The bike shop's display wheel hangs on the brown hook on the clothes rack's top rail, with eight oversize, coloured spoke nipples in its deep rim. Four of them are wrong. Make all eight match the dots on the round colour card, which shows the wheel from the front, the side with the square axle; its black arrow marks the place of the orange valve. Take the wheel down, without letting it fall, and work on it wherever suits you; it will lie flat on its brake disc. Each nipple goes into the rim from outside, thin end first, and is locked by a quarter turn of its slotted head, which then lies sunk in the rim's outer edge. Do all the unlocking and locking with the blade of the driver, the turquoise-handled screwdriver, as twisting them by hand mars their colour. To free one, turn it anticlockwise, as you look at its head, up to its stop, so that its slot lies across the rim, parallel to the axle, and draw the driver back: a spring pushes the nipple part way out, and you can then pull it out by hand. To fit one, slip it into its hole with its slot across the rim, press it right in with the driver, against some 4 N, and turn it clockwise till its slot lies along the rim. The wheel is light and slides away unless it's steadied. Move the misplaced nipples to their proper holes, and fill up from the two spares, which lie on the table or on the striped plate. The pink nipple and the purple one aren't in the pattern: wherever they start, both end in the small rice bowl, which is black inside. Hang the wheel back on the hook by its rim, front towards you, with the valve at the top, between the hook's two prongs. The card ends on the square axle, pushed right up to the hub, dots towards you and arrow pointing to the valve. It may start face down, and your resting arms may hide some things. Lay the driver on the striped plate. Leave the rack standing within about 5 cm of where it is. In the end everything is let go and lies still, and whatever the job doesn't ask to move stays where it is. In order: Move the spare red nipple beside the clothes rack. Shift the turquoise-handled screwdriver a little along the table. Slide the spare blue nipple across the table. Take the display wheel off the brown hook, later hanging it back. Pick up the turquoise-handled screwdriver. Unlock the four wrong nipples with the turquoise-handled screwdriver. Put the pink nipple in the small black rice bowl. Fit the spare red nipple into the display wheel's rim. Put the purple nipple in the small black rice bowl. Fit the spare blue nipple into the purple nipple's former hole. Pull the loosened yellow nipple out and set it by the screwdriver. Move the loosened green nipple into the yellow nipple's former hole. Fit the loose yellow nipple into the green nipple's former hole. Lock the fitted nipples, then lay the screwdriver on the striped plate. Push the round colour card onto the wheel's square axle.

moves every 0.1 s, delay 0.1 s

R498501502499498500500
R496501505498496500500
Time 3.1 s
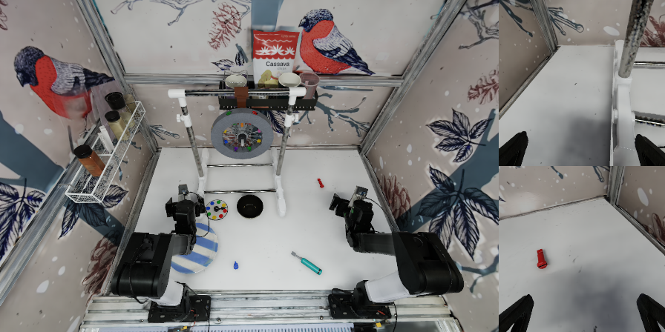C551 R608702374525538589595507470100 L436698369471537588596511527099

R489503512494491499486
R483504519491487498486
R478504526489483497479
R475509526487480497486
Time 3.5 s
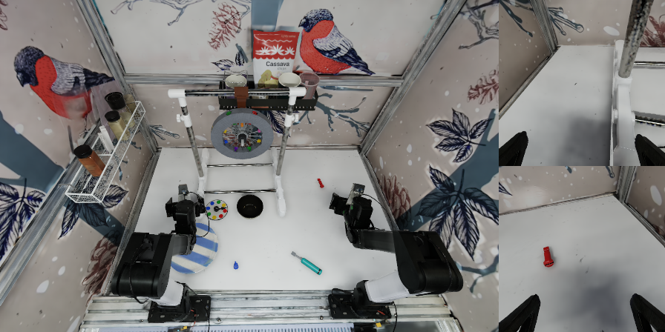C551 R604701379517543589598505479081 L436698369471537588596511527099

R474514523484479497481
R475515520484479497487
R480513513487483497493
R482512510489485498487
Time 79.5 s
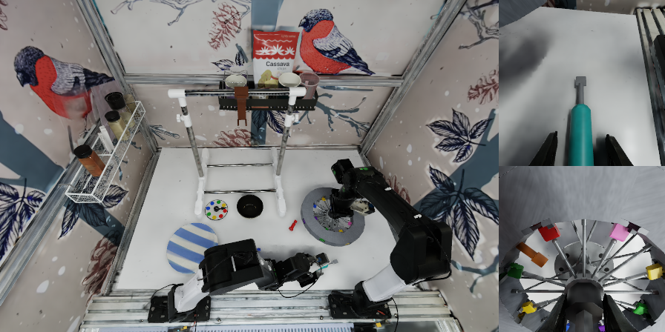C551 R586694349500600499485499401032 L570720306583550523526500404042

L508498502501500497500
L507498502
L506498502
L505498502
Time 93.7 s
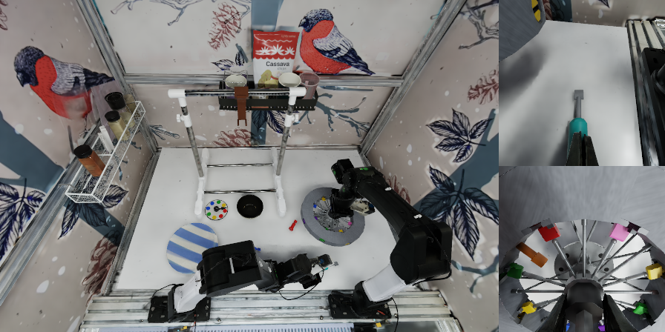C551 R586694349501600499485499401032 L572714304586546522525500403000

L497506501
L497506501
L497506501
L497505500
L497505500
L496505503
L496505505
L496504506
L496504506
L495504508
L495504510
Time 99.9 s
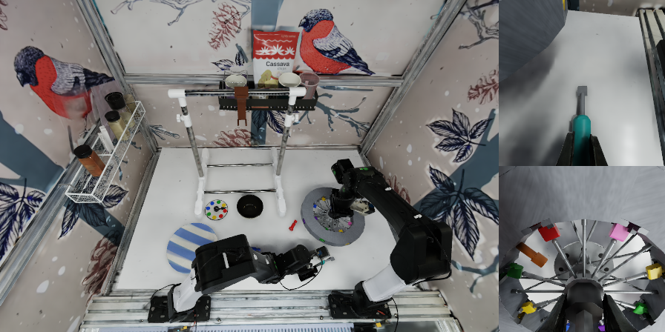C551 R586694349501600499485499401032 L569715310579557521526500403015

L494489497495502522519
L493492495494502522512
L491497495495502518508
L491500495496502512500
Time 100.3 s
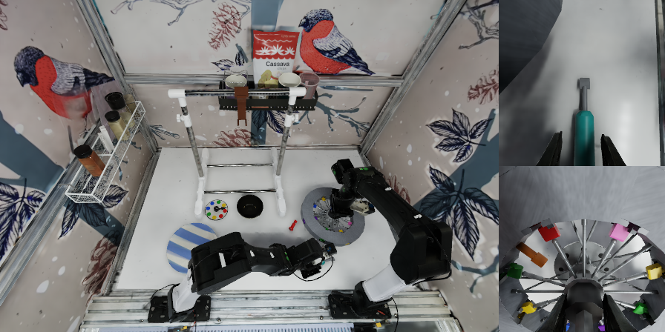C551 R586694349501600499485499401032 L568714310565574516525500403034

L493501495498501507500
L498501497
L504498498
L508498499501501497500
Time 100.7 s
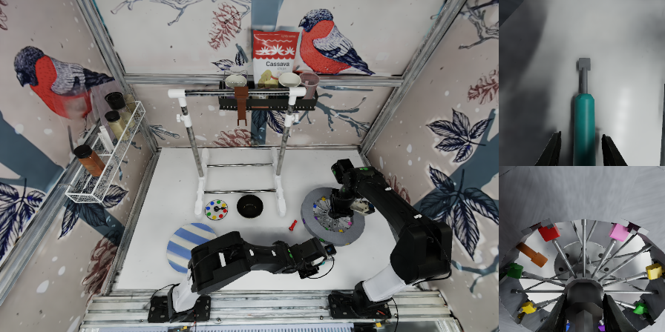C551 R586694349501600499485499401032 L565717309558580514524500403035

L508497499501501496500
L509497499501501496500
L510497499501501495500
L510495500501501495500
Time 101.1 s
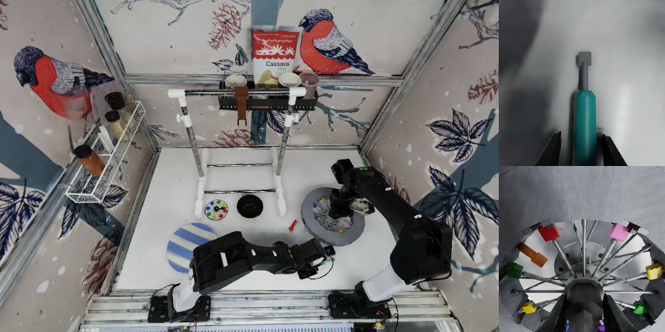C551 R586694349501600499485499401032 L564719309557581514524500403035

L510494500501501494500
L510491499501501494500
L509491499501501494500
L508492499501501495500
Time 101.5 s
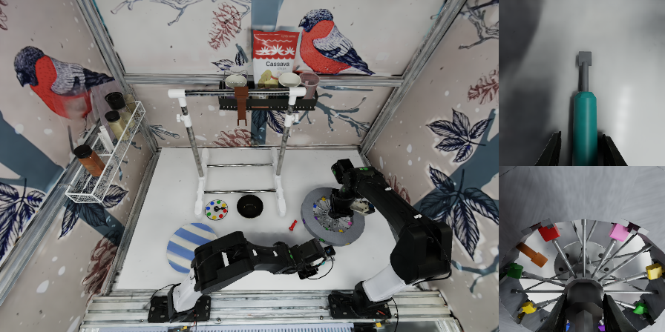C551 R586694349501600499485499401032 L565720309557581514524500403035

L508492499501501495500
L507493499501501496500
L505495498500501497500
L503496498
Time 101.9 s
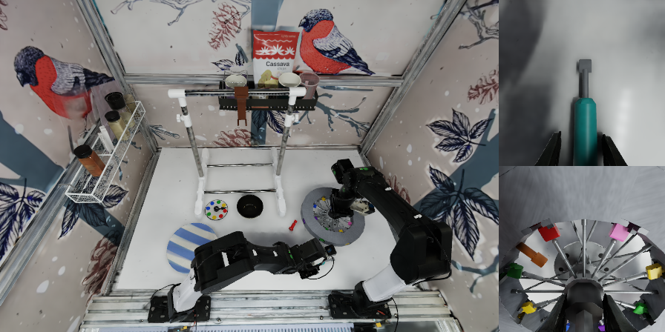C551 R586694349501600499485499401032 L566718310560579515524500403035

L501498498
L500498498
hold
L500498499
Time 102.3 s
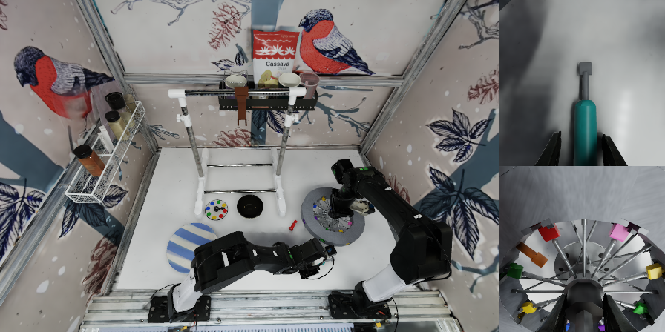C551 R586694349501600499485499401032 L566718309560578515524500403035

L500498500
hold
hold
L500498499
L500498499
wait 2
L498498499500500500491
L495497497500500500491
L492496496500500500495
L492494496
L496492498
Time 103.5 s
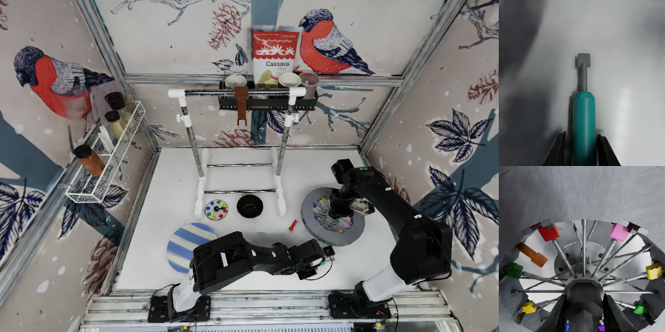C551 R586694349501600499485499401032 L564719309559579514524500403027

L499493500
L501495501
L501496501
L501496500
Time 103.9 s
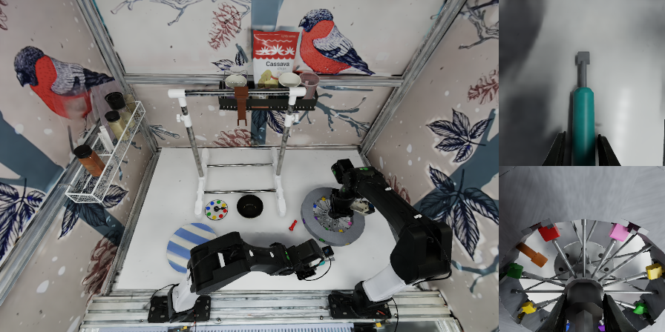C551 R586694349501600499485499401032 L563718308559579515524500403027

L501496500
L501496501
L501497501
L500498501
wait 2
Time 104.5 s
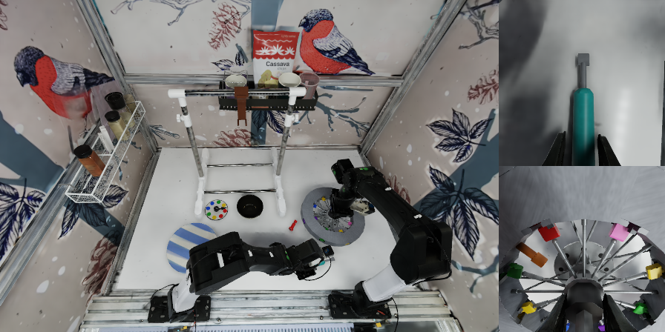C551 R586694349501600499485499401032 L563717308560579515524500403027

L501499500501500499473
L501499500501500499473
L501500501501500500480
L501500501500500500480
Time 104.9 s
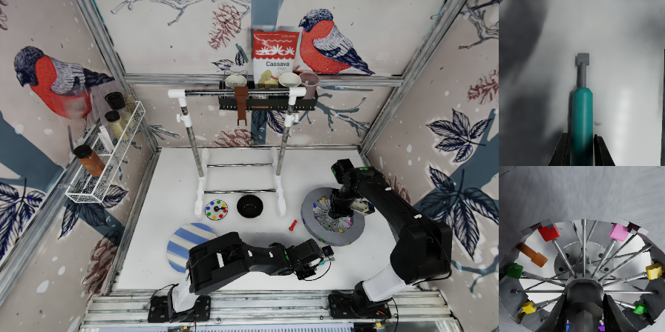C551 R586694349501600499485499401032 L563717308560578515524500403020

L501499501500500500480
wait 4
L501497500
L501494500
L497489500
L494485500499499500490
L485485500496499498490
L476491499493499498490
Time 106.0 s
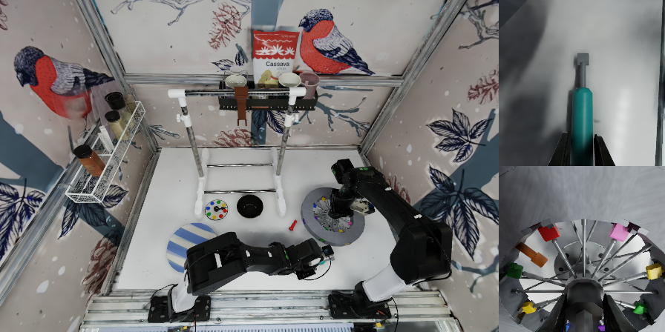C551 R586694349501600499485499401032 L563713308561578515524500403020

L468501497488499499490
L467506498486499498490
L473505496481499496490
L478503494477499494490
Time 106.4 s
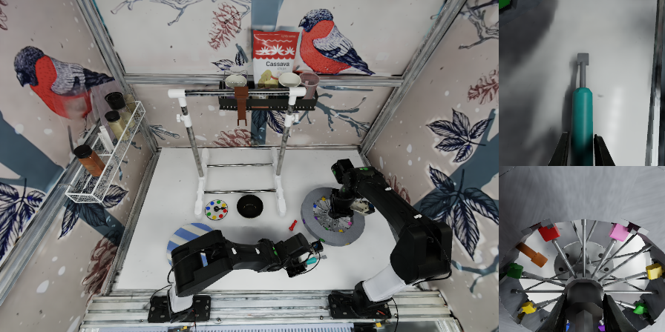C551 R586694349501600499485499401032 L552714309561579508527489404020

L483499493474498492490
L485499492472498492490
L485498490471499491490
L485498489471499491490
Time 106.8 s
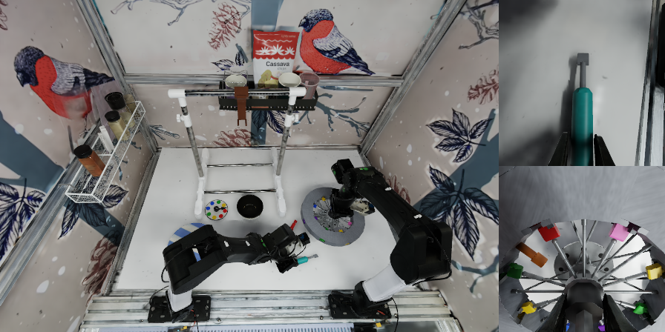C551 R586694349501600499485499401032 L546714310566575493530465411020

L484498488470499491490
L485497488472500492490
L490497488478501493490
L492500489481501494490
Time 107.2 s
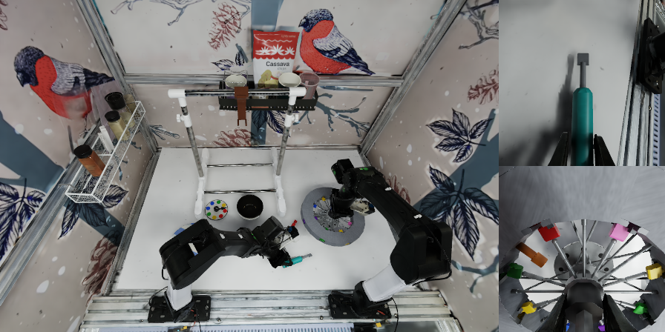C551 R586694349501600499485499401032 L541714310572567479530443424020

L492504488483502495490
L493506490486502497490
L494511491489502498490
L496515491492502500490
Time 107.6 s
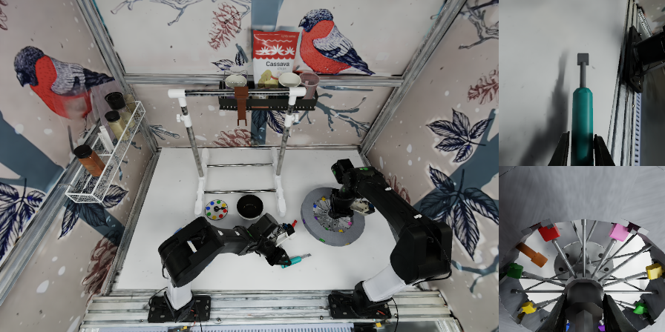C551 R586694349501600499485499401032 L540713309575560472527434429020

L496516492493501500490
L496515493494501501490
L496514493495501501490
L496513494495501501490
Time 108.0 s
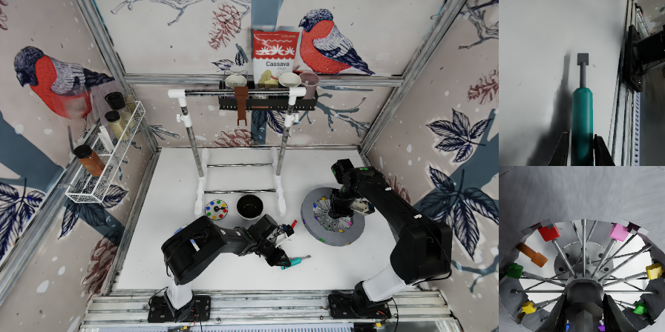C551 R586694349501600499485499401032 L540714309575560471527433430020

L495512494495501501490
L495512493495501501490
L495511493495501501490
L495511493495501502490
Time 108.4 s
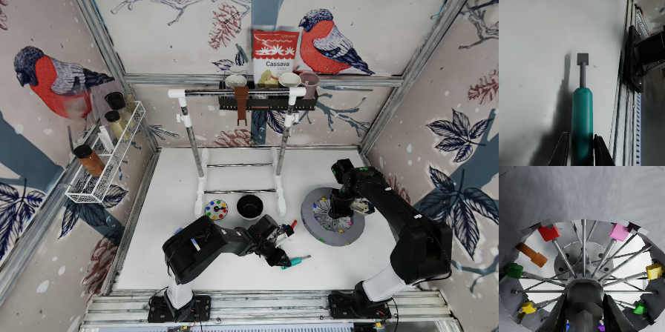C551 R586694349501600499485499401032 L540715309575559472526433430020

L495511493495502502490
L495509494495501502490
L496506496497501501490
L498502498
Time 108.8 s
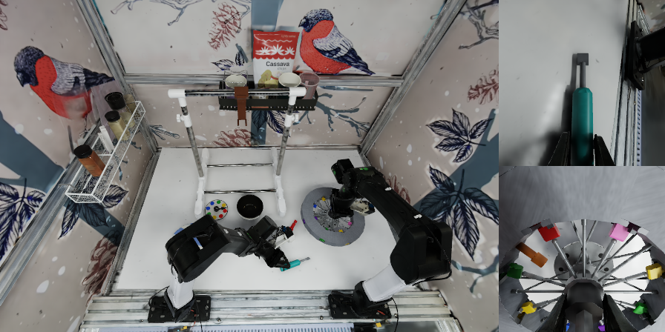C551 R586694349501600499485499401032 L539717307574559469526431433020

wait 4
L500501500
L500502500
L499502500500500500514
L499502500500500500508
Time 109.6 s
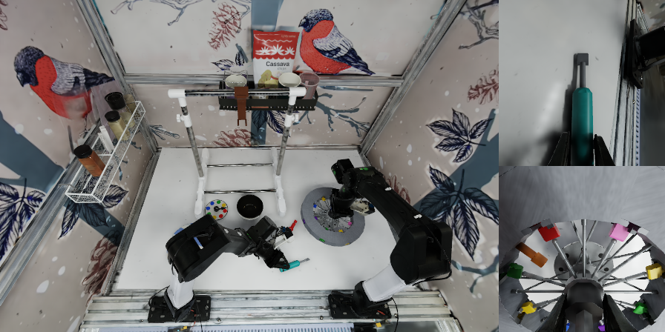C551 R586694349501600499485499401032 L539717307574559468526430433020

L499502500500500501507
L499503501
L499502501
L499502501
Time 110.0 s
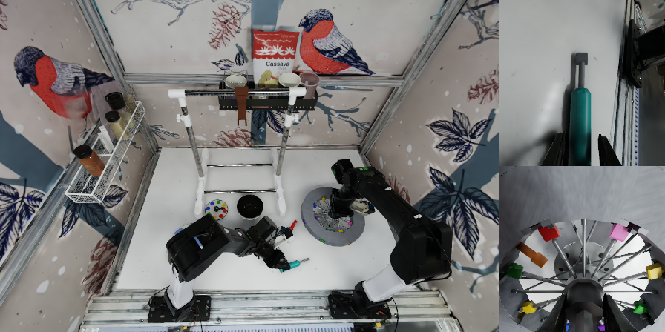C551 R586694349501600499485499401032 L539717307575558467525430433028

L499502501
L499500502
L498497503
L498490505
L497484507
L497480507505498500500
L498476506510498497500
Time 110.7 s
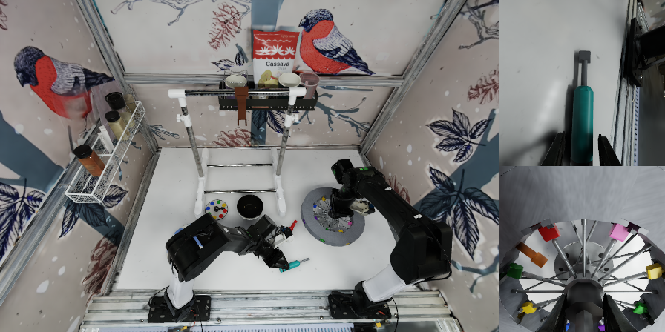C551 R586694349501600499485499401032 L538717308573560467528430434028

L501476504519497494505
L500482500524497494505
L502487500528496493506
L506485502531496491500
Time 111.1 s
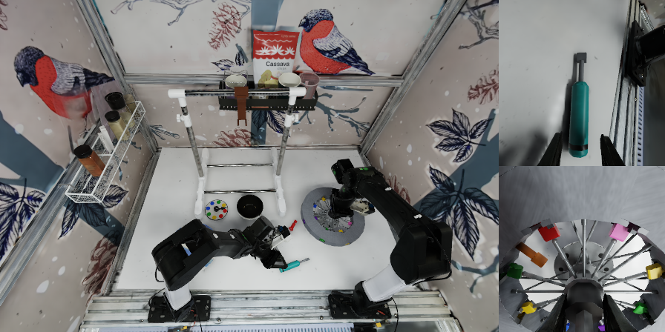C551 R586694349501600499485499401032 L535714306574564478529441424034

L508482506533495490500
L509479509534494489500
L510477510534493488505
L509476511534493487505
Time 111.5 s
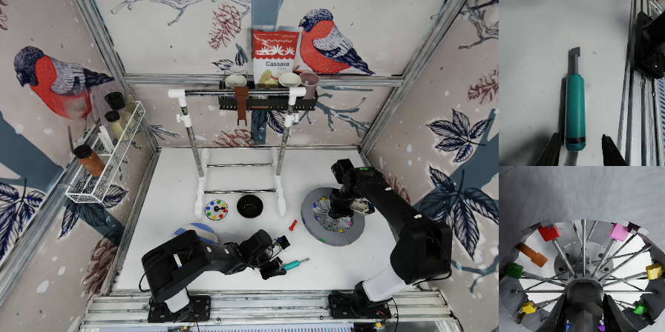C551 R586694349501600499485499401032 L534715303576565497528463412037

L509475511534493487505
L509473511534493486500
L510470511530493486500
L510470512526494486500
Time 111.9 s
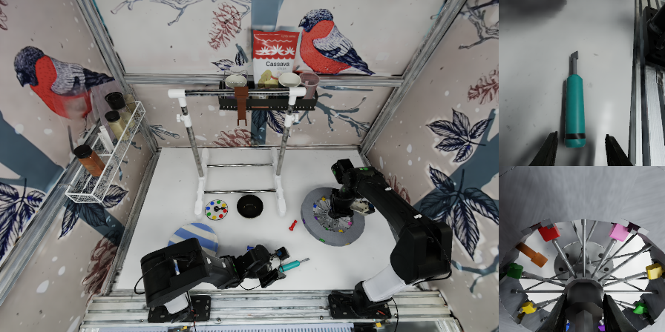C551 R586694349501600499485499401032 L534715302579560516528487405042

L509472513519494488500
L508477511512495490500
L506482508507497492500
L505485504505498494500
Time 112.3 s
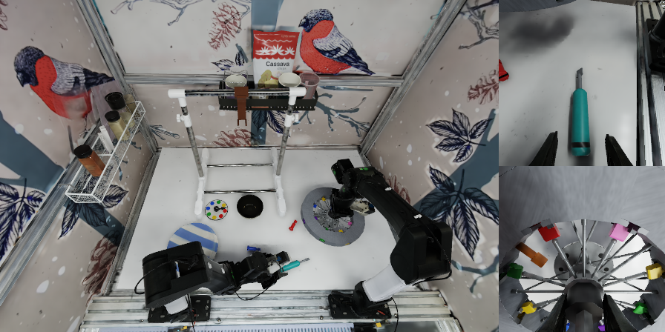C551 R586694349501600499485499401032 L535711304581552526531498405042

L504488502504499495500
L504489502503499495500
L504490501502499496500
L503492501501500497500
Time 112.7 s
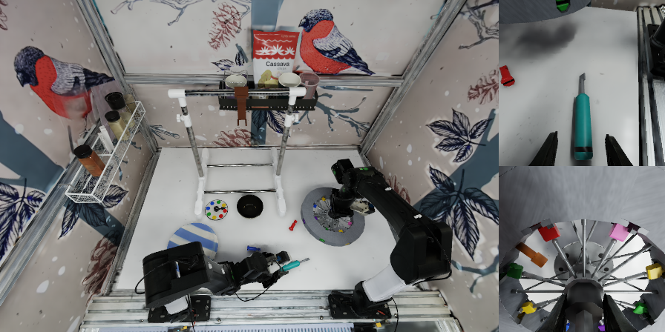C551 R586694349501600499485499401032 L536709305582549528532500405042

L502495500
L501496500
L501496500
L501497500
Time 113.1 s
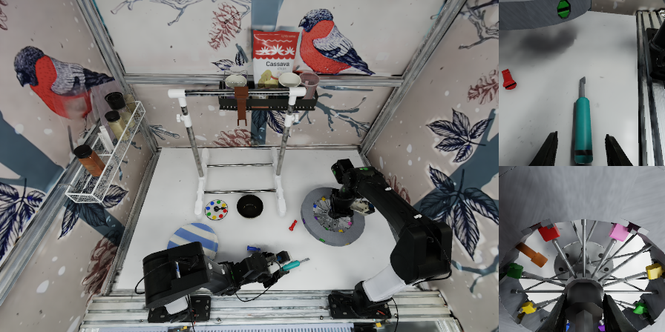C551 R586694349501600499485499401032 L536709305583548528532500405042

L501497500
hold
hold
hold
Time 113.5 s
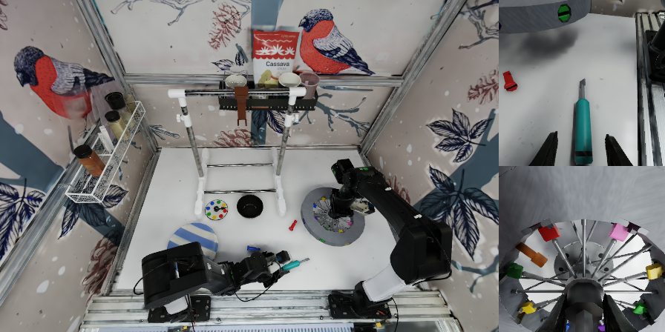C551 R586694349501600499485499401032 L536708305583548528532500405042

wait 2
L503503501
L505505501
L513510504
L520516505500499500500
L518514505
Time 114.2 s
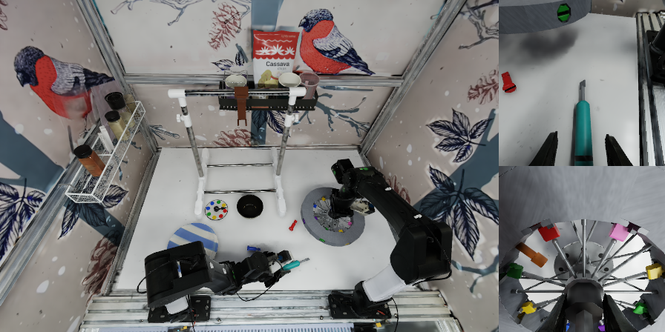C551 R586694349501600499485499401032 L539711306583549528532500405042

L516511504
L514507504
L515508505
L512507503
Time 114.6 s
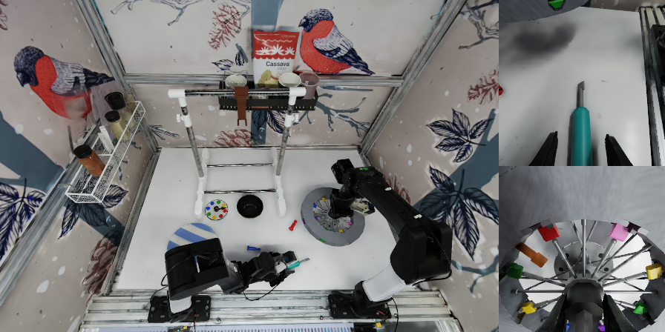C551 R586694349501600499485499401032 L543714307583549528532500405042

L508507502
L505508502
L504510502
L503511501
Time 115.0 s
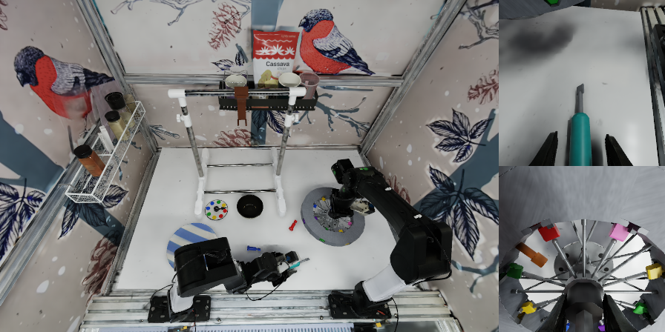C551 R586694349501600499485499401032 L544716307583548528531500405042

L504509502500498499496
L504508501
L503506501
L502505501
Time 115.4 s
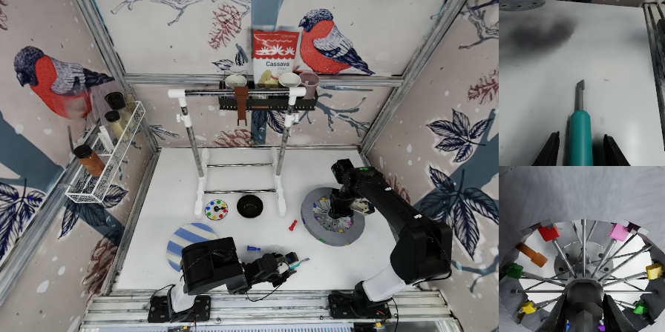C551 R586694349501600499485499401032 L545718307583548528532501405039

L501503501
L501504501
L501505501
L501505501
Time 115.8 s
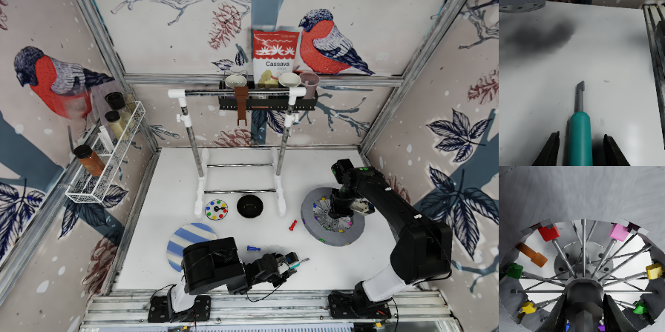C551 R586694349501600499485499401032 L545718307583548529532500405039

L501504500
hold
hold
hold
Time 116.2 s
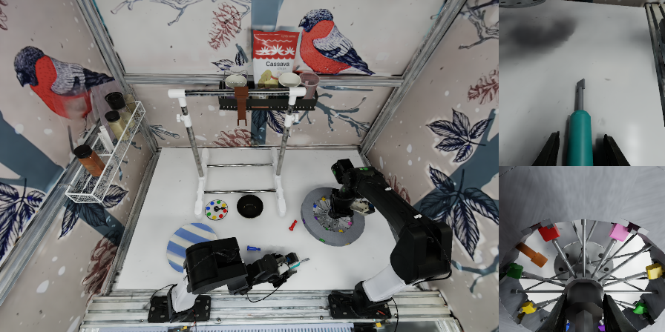C551 R586694349501600499485499401032 L545719307583548529533500406039

hold
hold
hold
L499501500500501500461
L499501500500501500461
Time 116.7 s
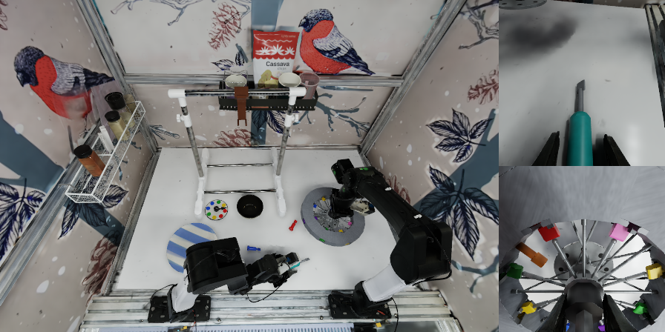C551 R586694349501600499485499401032 L545719307583547529533500406020

L499501500500501500480
L499500500500501500480
L499500500500500501480
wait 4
L499496499
L499491499
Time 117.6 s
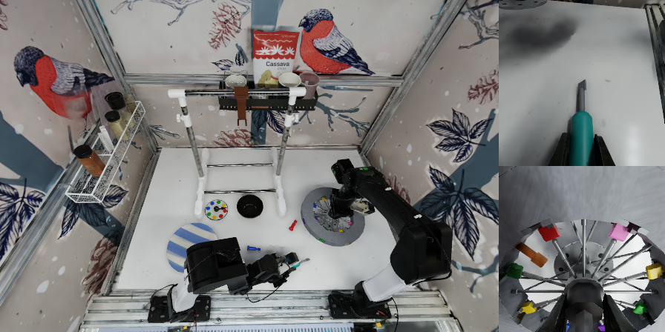C551 R586694349501600499485499401032 L545719307583547529533500406020

L498479501501500501490
L498467503
L496464510508501501490
L492470516513501504490
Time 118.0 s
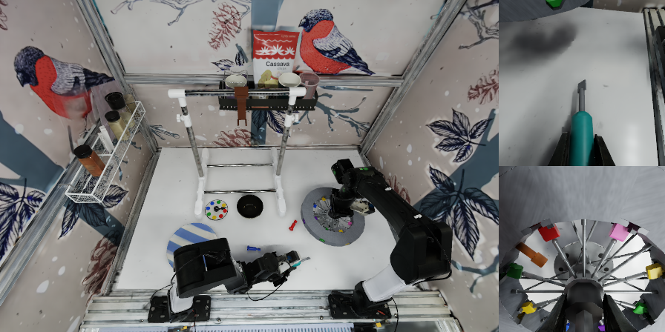C551 R586694349501600499485499401032 L545711307583546530533502406020

L487481525519501507490
L485485530523501509490
L485483532526502509490
L485480532528503509490
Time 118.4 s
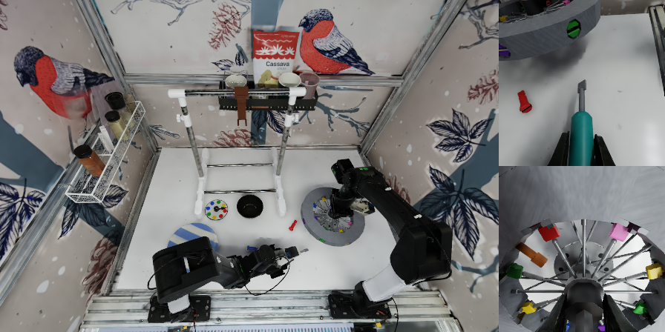C551 R586694349501600499485499401032 L541706315580547537531521407020

L485478533529503508490
L485478533529503508490
L485479532529503508490
L486478529527503507490
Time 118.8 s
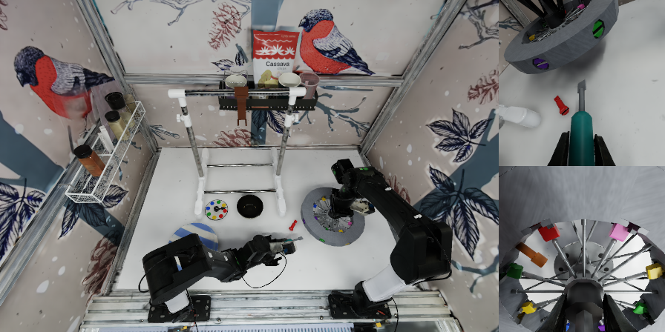C551 R586694349501600499485499401032 L536702325577543547525546415020

L491479521522503505490
L494479518520502503490
L498479516518502502490
L498480517516502501490
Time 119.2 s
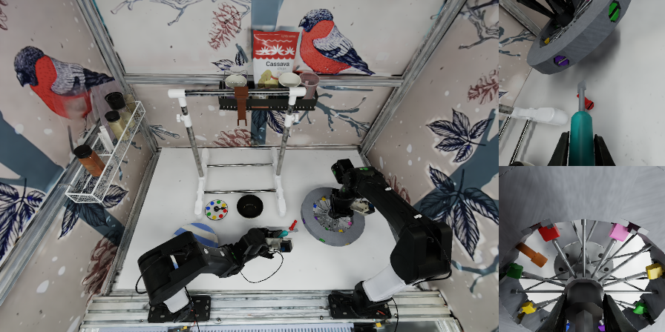C551 R586694349501600499485499401032 L533700331575541552519562424020

L503481515513501499490
L508482512510501497490
L513483509508501496490
L513486508506501497490
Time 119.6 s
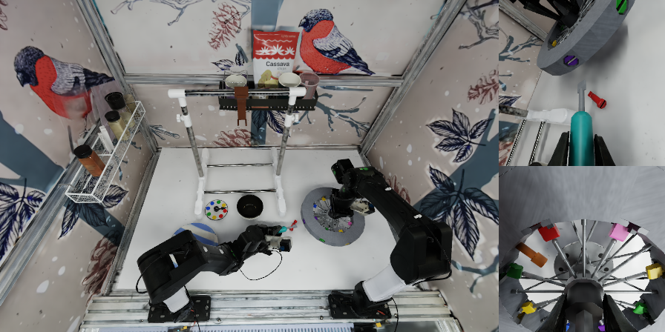C551 R586694349501600499485499401032 L533698334575537555517569430020

L512489507504500497490
L512490507503500497490
L509492506503500498490
L507493504502499498490
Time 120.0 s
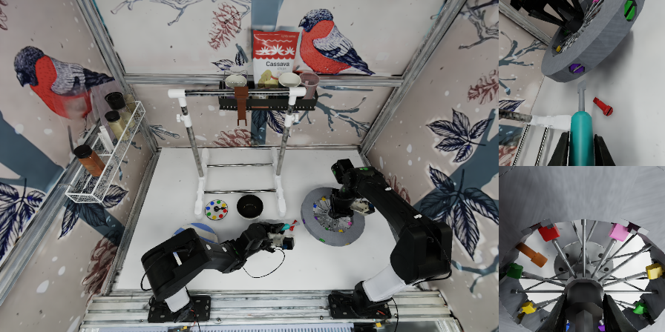C551 R586694349501600499485499401032 L535697336575536555517570431020

L504493503502499498490
L504494503
L504494503
L504494503
L503494502
L503495502
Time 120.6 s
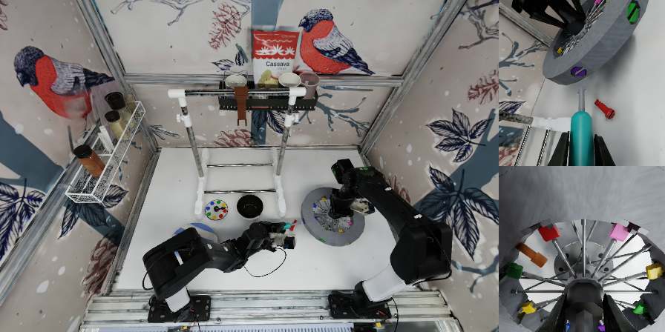C551 R586694349501600499485499401032 L536696336575535556518571431020

L502496501
L501497501
hold
hold
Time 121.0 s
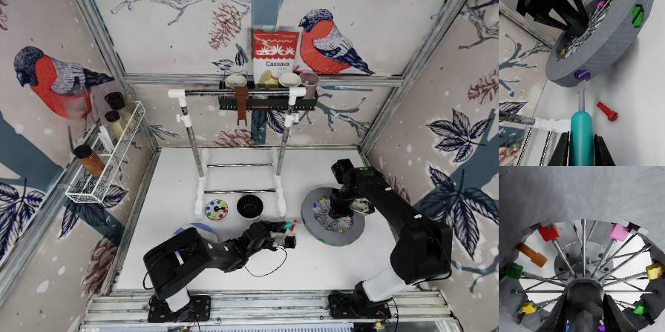C551 R586694349501600499485499401032 L537695336576534556519571432020

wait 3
R497500499500502500490
R494500499500503501490
R494500499500503501490
R492501499
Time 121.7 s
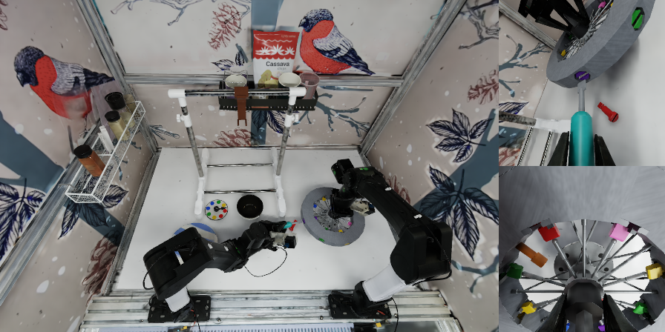C551 R586694349500600499483499401032 L537695336576533556519571432021

R490500498
R488500498
R489500498
R492500499
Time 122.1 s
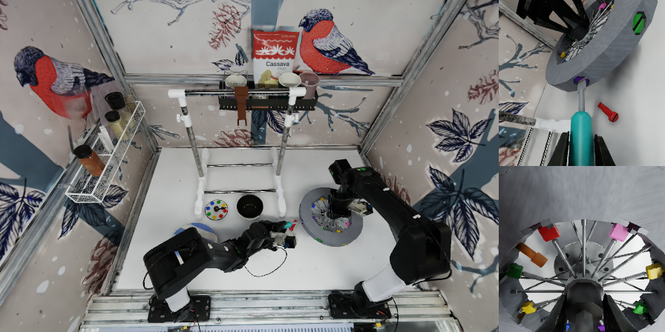C551 R583694349500600499483499401032 L537695336576533556519571432021

R495501499
R497501500
R497501500
R497501500
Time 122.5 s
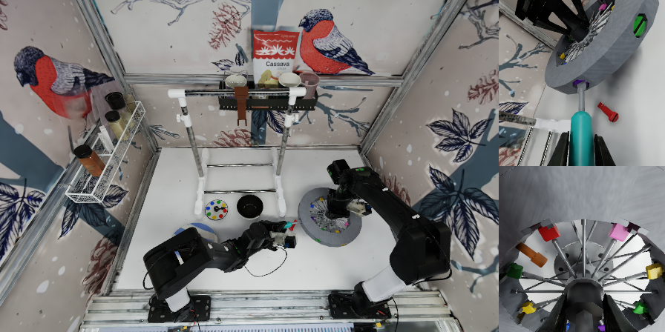C551 R583694349500600499483499402032 L537695336576533556519571432021

R497500500
R497500500
R498500500
hold
hold
